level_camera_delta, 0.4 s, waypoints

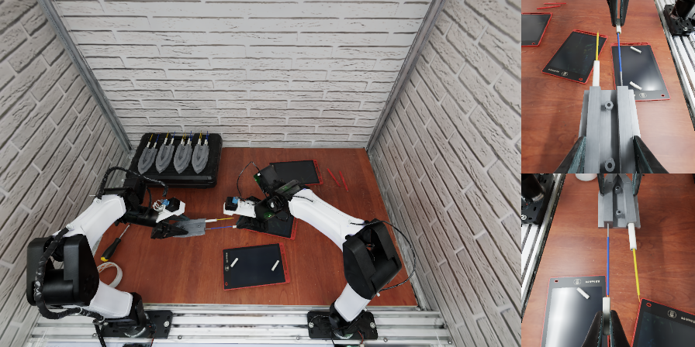R -58 739 388, -69 72 -6, -7 2 100, 5. L -240 755 391, 82 58 5, 7 -2 -100, 42. Camera 910, 1 78 63, 100 -1 0

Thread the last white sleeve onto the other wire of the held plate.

R473499500501501500495 L500500500500500500458
